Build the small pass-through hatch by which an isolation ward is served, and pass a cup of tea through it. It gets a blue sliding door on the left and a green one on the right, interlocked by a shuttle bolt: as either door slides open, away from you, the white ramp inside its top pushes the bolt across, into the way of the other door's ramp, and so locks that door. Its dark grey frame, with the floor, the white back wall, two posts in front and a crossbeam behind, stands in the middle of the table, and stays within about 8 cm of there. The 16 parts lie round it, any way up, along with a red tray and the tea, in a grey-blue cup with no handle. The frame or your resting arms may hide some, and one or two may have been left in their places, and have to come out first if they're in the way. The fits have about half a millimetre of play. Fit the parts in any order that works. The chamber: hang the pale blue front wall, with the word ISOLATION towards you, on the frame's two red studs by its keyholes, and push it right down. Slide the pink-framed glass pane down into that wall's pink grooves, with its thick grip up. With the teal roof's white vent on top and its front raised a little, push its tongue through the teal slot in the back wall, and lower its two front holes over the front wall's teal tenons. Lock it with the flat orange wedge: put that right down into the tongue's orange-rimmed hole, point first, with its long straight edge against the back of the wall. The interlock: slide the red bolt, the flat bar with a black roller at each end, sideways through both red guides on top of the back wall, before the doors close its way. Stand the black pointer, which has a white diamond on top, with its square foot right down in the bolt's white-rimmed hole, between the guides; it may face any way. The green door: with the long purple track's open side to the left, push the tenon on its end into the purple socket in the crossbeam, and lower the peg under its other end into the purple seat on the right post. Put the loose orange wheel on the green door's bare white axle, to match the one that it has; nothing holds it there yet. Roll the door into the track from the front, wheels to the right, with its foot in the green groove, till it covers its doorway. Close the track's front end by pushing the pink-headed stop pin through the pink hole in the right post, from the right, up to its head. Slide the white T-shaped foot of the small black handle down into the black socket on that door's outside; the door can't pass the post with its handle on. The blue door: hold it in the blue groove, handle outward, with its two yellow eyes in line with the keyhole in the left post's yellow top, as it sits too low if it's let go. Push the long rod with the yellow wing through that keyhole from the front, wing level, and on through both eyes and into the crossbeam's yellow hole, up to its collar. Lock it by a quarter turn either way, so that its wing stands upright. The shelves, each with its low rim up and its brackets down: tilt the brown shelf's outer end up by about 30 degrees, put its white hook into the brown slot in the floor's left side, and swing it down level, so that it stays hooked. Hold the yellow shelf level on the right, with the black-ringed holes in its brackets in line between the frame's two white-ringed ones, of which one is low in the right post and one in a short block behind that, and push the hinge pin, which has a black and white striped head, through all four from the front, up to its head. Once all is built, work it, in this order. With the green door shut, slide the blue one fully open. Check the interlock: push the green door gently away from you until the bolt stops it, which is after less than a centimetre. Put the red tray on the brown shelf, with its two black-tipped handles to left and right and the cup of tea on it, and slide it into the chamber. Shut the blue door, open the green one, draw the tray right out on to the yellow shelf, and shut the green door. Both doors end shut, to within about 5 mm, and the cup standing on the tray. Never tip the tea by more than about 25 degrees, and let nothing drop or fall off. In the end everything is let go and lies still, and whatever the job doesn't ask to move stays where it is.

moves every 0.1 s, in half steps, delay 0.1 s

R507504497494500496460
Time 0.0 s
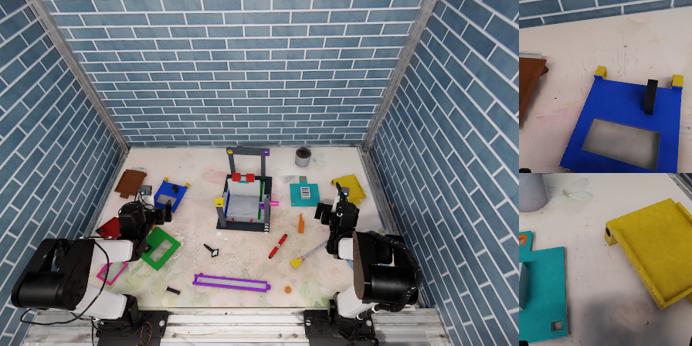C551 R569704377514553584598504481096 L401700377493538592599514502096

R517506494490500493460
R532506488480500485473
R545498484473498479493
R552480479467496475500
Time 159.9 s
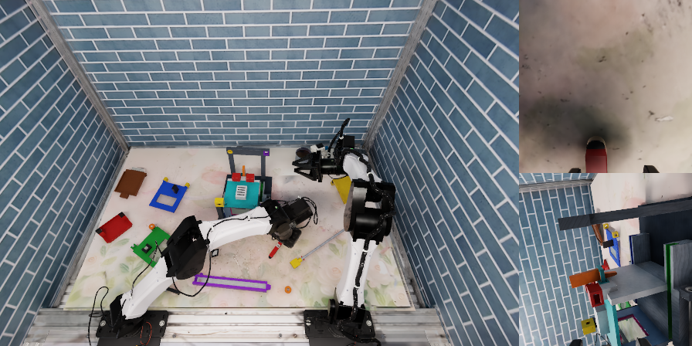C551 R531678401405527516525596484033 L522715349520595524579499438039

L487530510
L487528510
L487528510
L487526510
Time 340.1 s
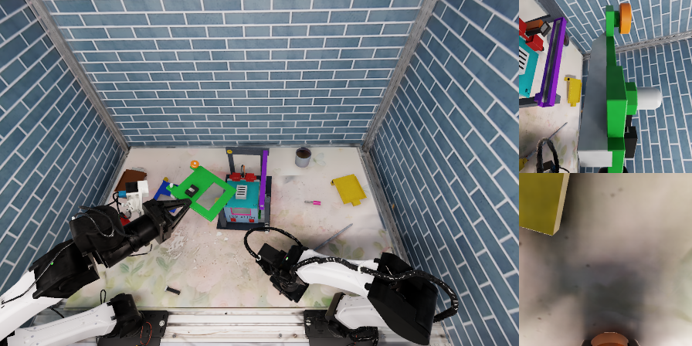C551 R521720306495600495576500436021 L456630331563522575533406500006

R505502496499500498480
R505502498499500498480
R505502498
R505502496
R505502496
R505502498
R505502498
R505502498
R505502496
R505502496
R505502498
R505502498
R505502496
R505502496
R505502498
R505486496 L511510504498498505494
R505470496 L522522510496496511494
R504440498 L538534511498492521494
R498412501499502503490 L550542508502488530494
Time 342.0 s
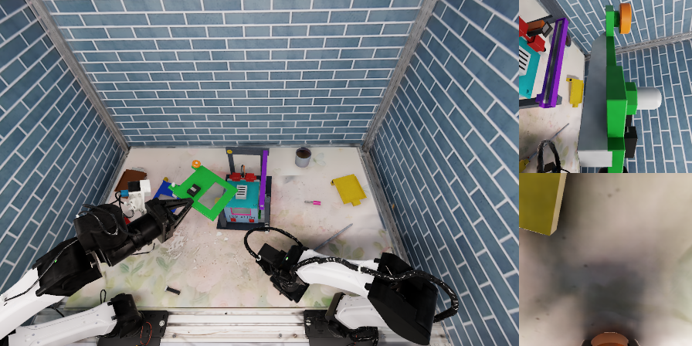C551 R522719306496600494576499435021 L459632332561525575537407501006

R494412505 L537532505505486526494
R489424520498508516490 L528530503510482531494
R489438534495512524490 L522536499512478536494
R487450530495510522490 L507520497512480527494
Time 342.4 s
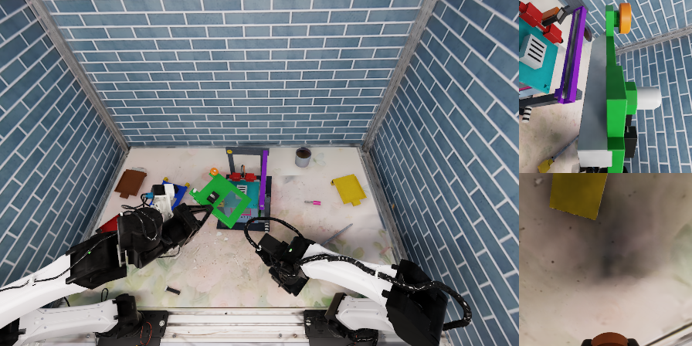C551 R520709311489599496571505430021 L469639332555534576552415501006

R483446541500504533490 L509534496511480534494
R486446552503504540490 L507548497512478541494
R505448564510504551490 L515560493513478549494
R514450566515496557490 L520572486513482553494
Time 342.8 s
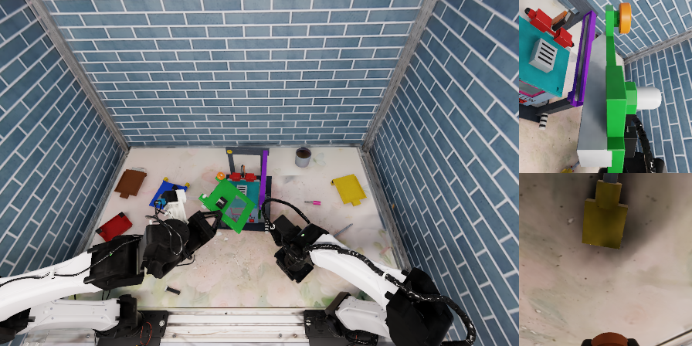C551 R522705320474597499560515422021 L475644329545539580565424500006

R514466546517484558490 L515576489516480554494
R513486525517474558490 L513572490519480553494
R491494513519464557490 L512570488523480551494
R474486516526462558490 L512570488526482552494
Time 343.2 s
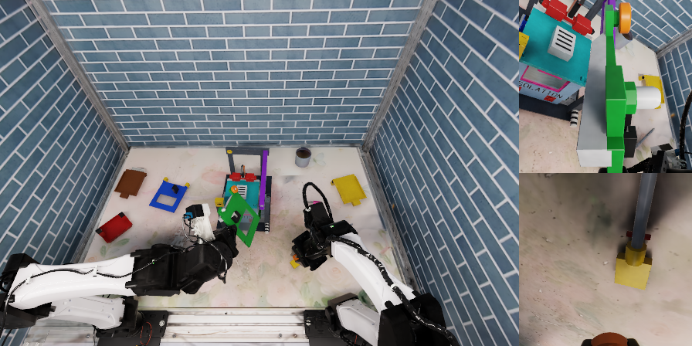C551 R530705326452588504552532421021 L483657326532544584583444499006

R465476516525466546490 L498546495522484538494
R460474523529470544490 L496544495523486536494
R459472532530474546490 L498546495525488537494
R465474529524480539490 L499538494526490532494
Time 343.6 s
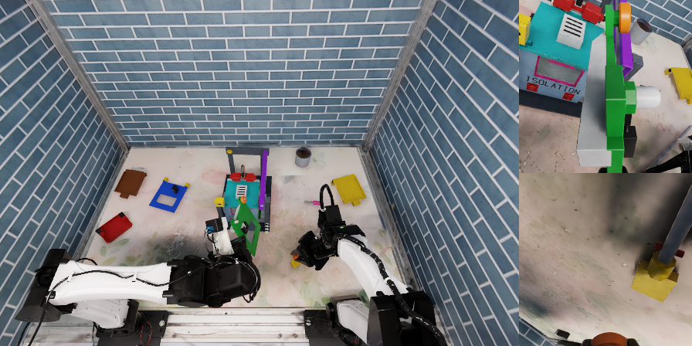C551 R527706329436576506551549430021 L487666324522543588591458498006

R466470535527480540490 L503556492526492539494
R463462543532480542490 L501558493529492540494
R465464540531482539490 L499550494529492535494
R467462543533482538490 L499558494530494537494
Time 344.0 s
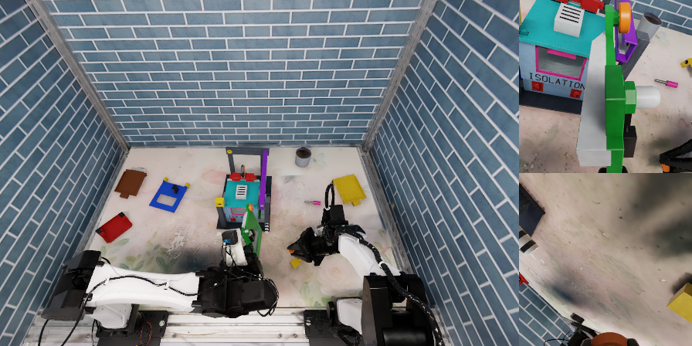C551 R524705335423564509545564438021 L492679321514539591597476495006

R467456548535484539490 L499558494532494536494
R470456546533484538490 L498550496531496534494
R469452553537484543490 L499550498530496532494
R471448562542482545490 L496546500531498530494
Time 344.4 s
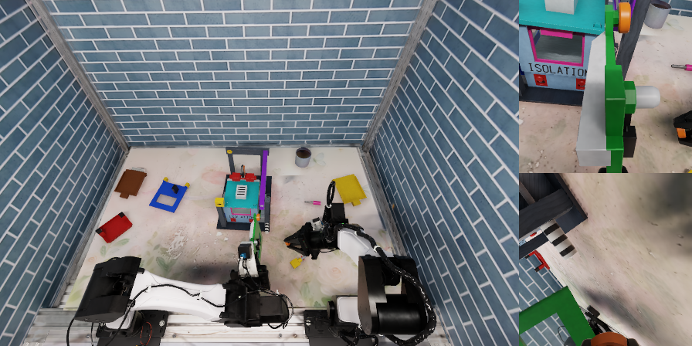C551 R522704341416553512538574445021 L495689321509535593599488494006

R474442569548480548490 L493530508529498526494
R478436572553478549490 L489520514528498523494
R487428569558480546490 L483504516524498520494
R495422566561480543490 L478498519522496519494
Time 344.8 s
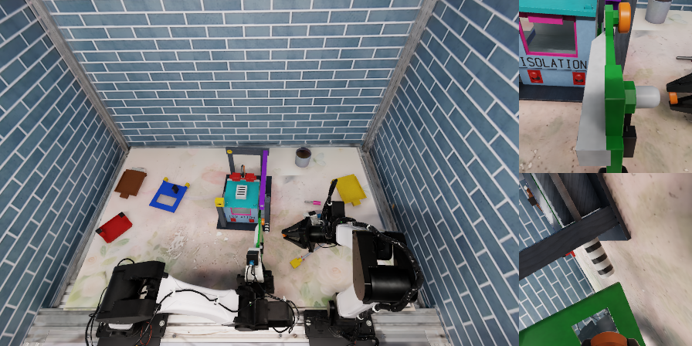C551 R520704350407534514525586456021 L498694321509530595599492493006

R498426549552484533490 L472502515519496522494
R500434535545484526490 L467504519517496523494
R503440525539486522490 L466506522517496523494
R502448519531488519490 L465506525516496521494
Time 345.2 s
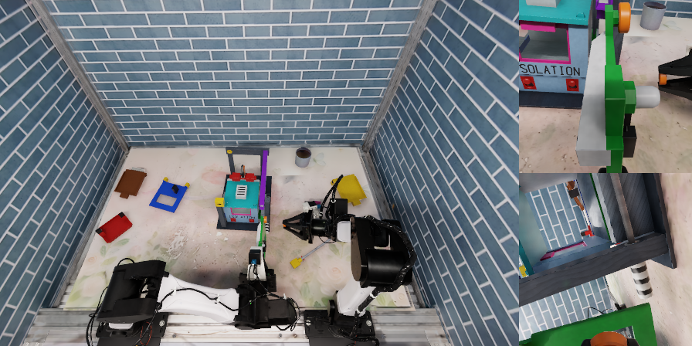C551 R521699355404521516516595472021 L499693323509529595599492493006

R499456513526490514490 L468502526515496519494
R494460507520490511490 L470498525515496519494
R495466502513490509490 L469496523515496518494
R496470500510490508490 L469494523513494514494
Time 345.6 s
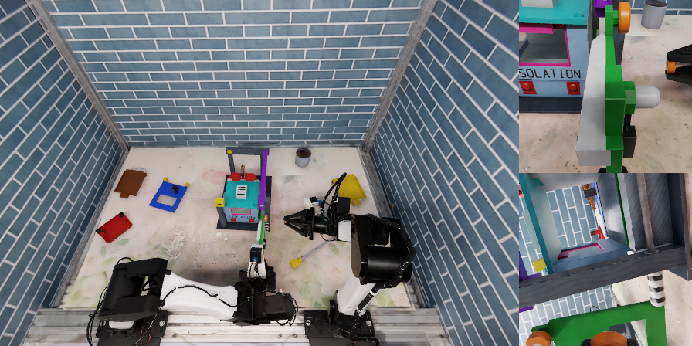C551 R521697357403518517514597479021 L499695325510528596599496491006

R496470500510490508490 L469492527511492510494
R496474502510492507490 L467490535510490508494
R496482502507494506490 L466490535511488506494
R498490501 L465490534511488506494
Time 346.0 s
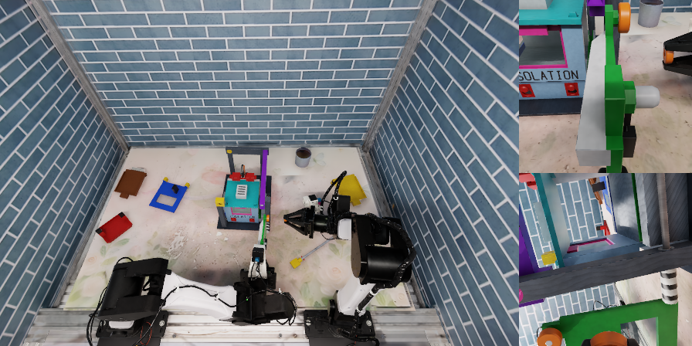C551 R521694357402514514512598482021 L500695325511527596599498489006

R498494501 L462490528510488508494
L461490526510488508494
L461490524510488508494
L461490524510488508494
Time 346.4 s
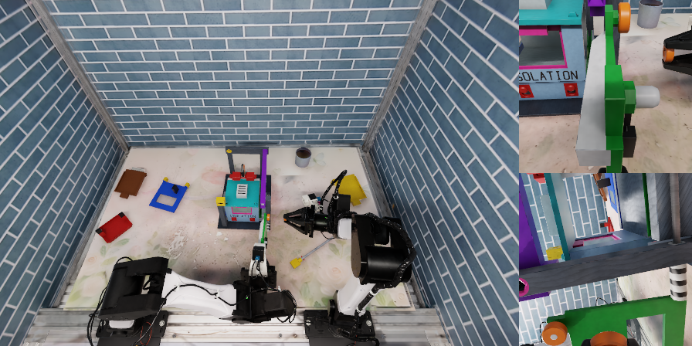C551 R521694357402513513511598483021 L500695326511527596599497489006

L462490524510488508494
L464490523511488510494
L464490523511488510494
L464492523511488510494
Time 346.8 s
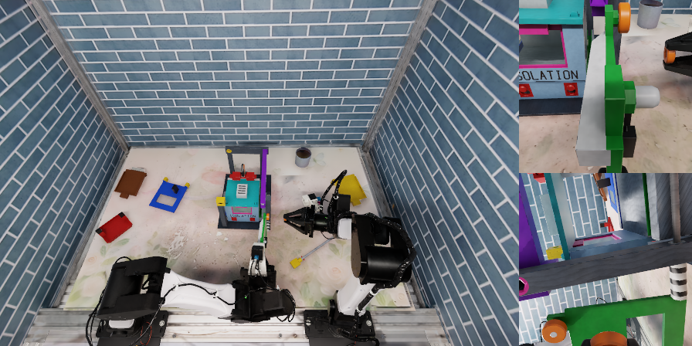C551 R521694357402513513511598483021 L500695326511527595599496489006

L463492521511488510494
L465492520512490512494
L465492520512490512494
L465492520512490512494
L465492520510488513494
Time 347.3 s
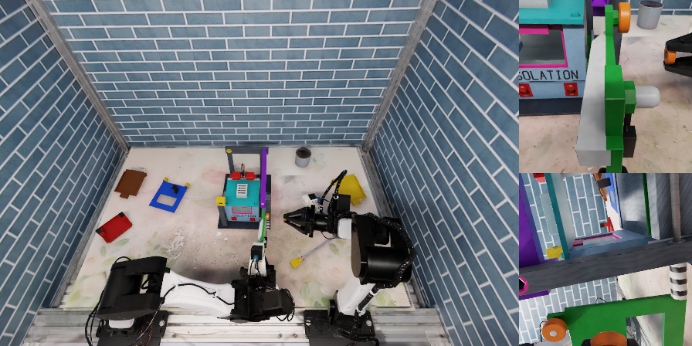C551 R521694357402513513511598483021 L500695326512527596599495489006

L465492520510488513494
L465490520510488513494
L467490519510488513494
L467490519510488513494
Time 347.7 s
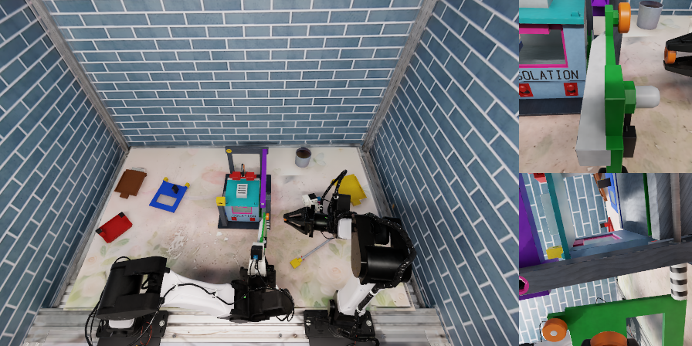C551 R521693357402513513511598483021 L499695326512527596599495489006

L467490519512488512494
L469490518512490512494
L471488519512490512494
L469490518512490512494
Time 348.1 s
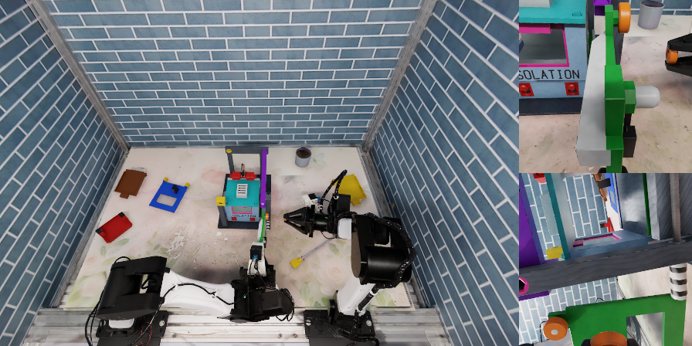C551 R521694357402513514511598483021 L499695327511527596599495490006

L469490518510490513494
L469490518510490513494
L469490518510490513494
L469490518510490513494
L469490518512490512494
L469490518512490512494
L469490518510490513494
L469490518510490513494
L468490517510490513494
L468490517510490513494
L471490518512490512494
L471490518512490512494
L472488521512488512494
L474486525513486514494
L477486528513484514494
L480484529515484513494
L490494511509490511494
L506508484505502511494
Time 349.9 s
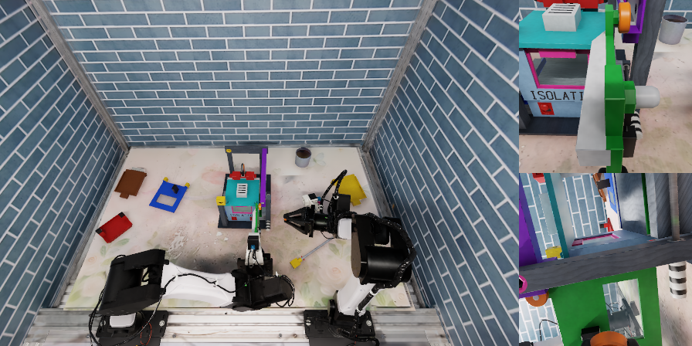C551 R521694357402513514511598483021 L495692334501523597600499499006

L510508478503504507494
L510508478503504507494
L510508478503504507494
L510508478502504505494
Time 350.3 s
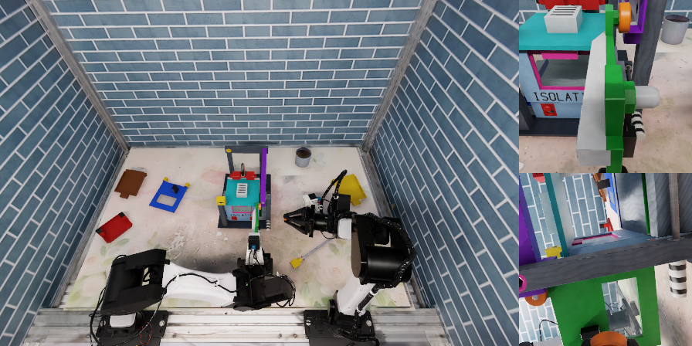C551 R521694357402513514511598483021 L495692334501523597600500499006

L508508483504504505494
L509506485
L508504488
L504504494
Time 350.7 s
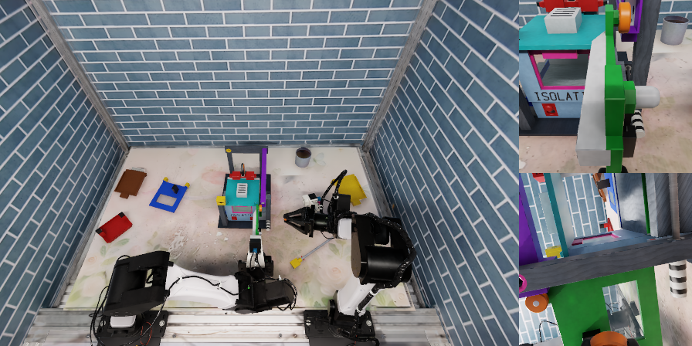C551 R521694357402513514511598483021 L496693332501521598600502499006

L501504497
hold
hold
hold
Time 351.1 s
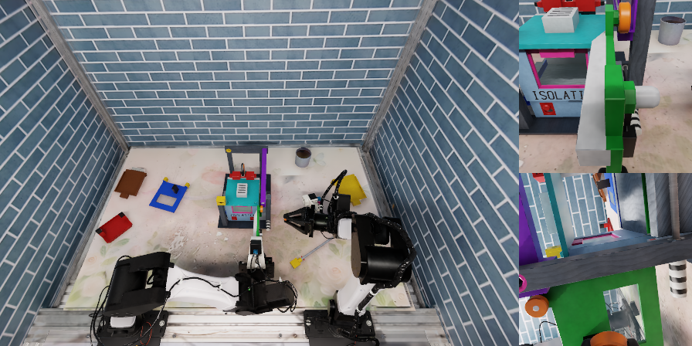C551 R521694357402513514511598483021 L496693332501521598600501498006

L498504501
L497504499
L497504499
L497504499
